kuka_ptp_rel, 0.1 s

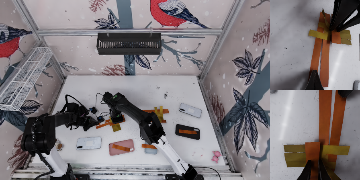R joints 47 149 139 -76 -8 -63, 337 87 23, -6 15 -99, 94 34 -1, 16. L joints 6 105 49 -20 46 55, 330 210 16, 22 -70 -68, -86 -47 20, 0. Camera -103 -53 912, 62 1 -78, 0 -100 -1

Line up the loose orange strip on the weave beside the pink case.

R: GRIP(10.9)
